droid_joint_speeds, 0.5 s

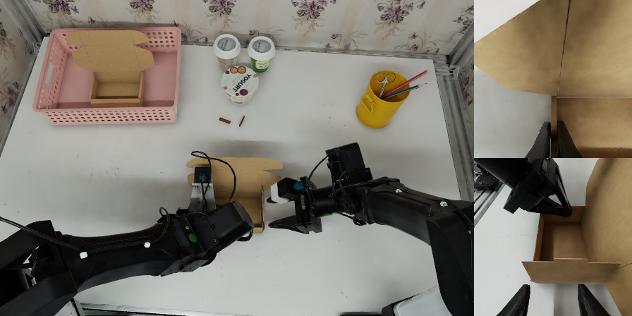R joints 16 95 37 -8 -56 -59, 233 -83 59, -3 86 -51, 100 1 -4, 45. L joints -61 96 46 -16 -35 -52, 250 63 41, 66 1 -75, -1 -100 -2, 5. Camera -24 -2 842, 44 0 -90, -1 -100 0

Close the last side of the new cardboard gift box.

[0.20, 0.17, -0.10, 0.65, 0.02, 0.41, 0.49, 0.00, 0.00, 0.00, 0.00, 0.00, 0.00, 1.00]
